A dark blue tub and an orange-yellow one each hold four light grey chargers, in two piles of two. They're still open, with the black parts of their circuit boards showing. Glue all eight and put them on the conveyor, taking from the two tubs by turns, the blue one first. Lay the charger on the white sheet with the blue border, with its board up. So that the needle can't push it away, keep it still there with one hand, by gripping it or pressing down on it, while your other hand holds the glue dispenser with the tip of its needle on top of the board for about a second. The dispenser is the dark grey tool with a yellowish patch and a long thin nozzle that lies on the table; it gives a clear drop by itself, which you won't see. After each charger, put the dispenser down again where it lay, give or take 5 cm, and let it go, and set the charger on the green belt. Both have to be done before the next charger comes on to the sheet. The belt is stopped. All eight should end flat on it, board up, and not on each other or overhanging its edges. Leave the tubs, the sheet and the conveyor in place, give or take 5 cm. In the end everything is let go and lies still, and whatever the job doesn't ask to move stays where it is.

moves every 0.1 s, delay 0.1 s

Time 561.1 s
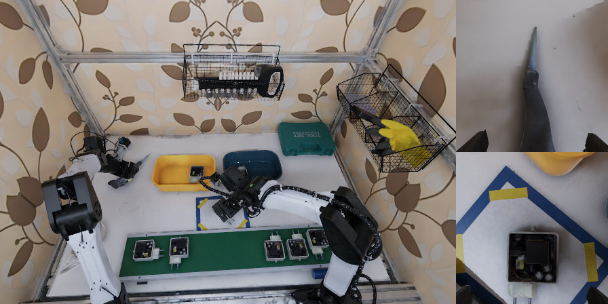C549 R496701364467588533572501569091 L396704409526578556592497461079

L500496500
L500496499
L499495500
L499495500
L499495500
L499495500
L499495500
L499496500
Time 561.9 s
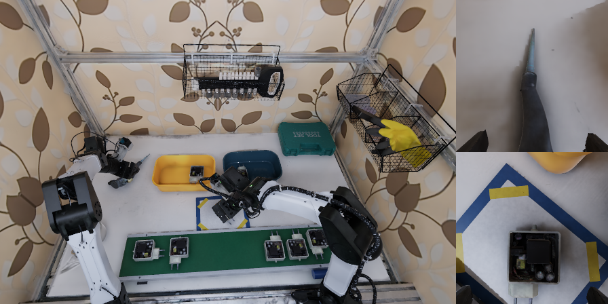C549 R496701364467588533572501569091 L396704409527578557592498460079

L499498500
hold
hold
hold
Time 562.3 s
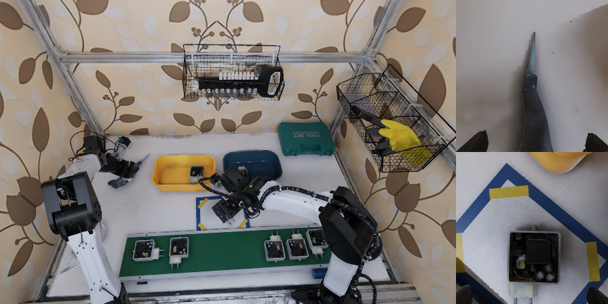C549 R496701364467588533572501569091 L396703409526578557592498460079

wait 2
R496505506502501501494 L500509506501501501500
R492510513503501503494 L501517512502502501500
R491521515503501502495 L503529513501502501492
R491532514 L504542512499502500492
R494535511500501500500 L504545508497502500493
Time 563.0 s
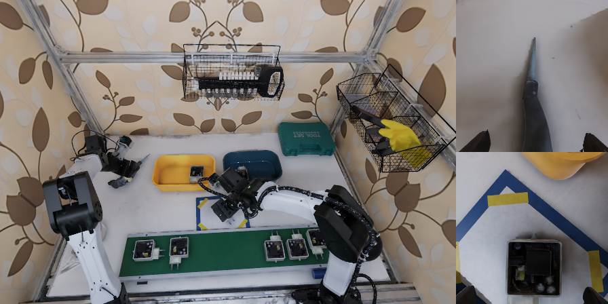C549 R494706366466588535572500569084 L397705411527577558591499459072

R494533510499501499500 L502540504497501500500
R495522510 L500526503
R495516509 L498517503
R496507508 L498517501
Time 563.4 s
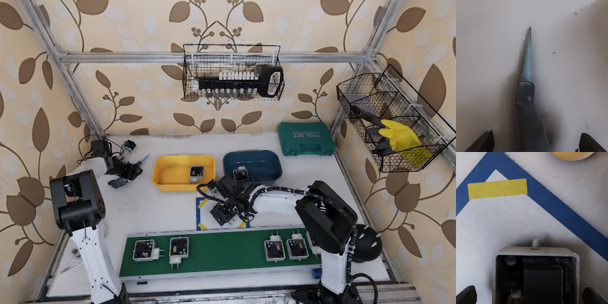C549 R493716367468589533572500569084 L398711412527577558591499458069

R497503507 L499518500
R499503505 L499519499
R500504504 L499518499
R501504503 L499517499
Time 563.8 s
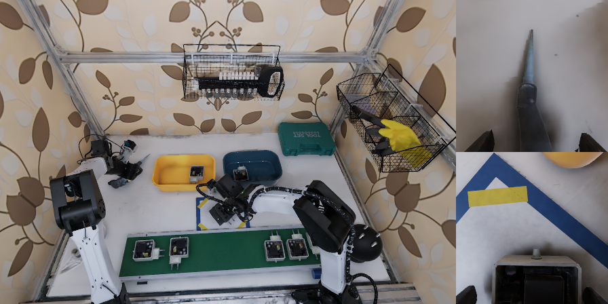C549 R492715368467588534572500569084 L398713413527577557591499459069

R501504503 L500513499
R501502502 L500506499
L499501500
hold
